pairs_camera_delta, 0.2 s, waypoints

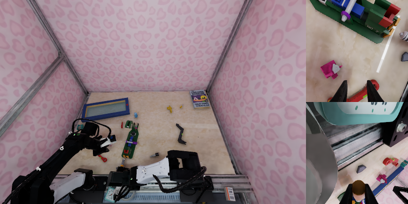R -187 411 753, -46 25 85, -84 -43 -33, 19. L -292 293 811, 35 49 80, 33 74 -59, 32. Camera 884, -2 -64 -77

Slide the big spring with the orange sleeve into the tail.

R: position x=+0 y=+5 z=+17 rotation rx=+1.6 ry=+4.8 rz=+1.1 grip=-19 | L: position x=+0 y=+0 z=+0 rotation rx=-0.1 ry=+0.0 rz=+0.0 grip=+1
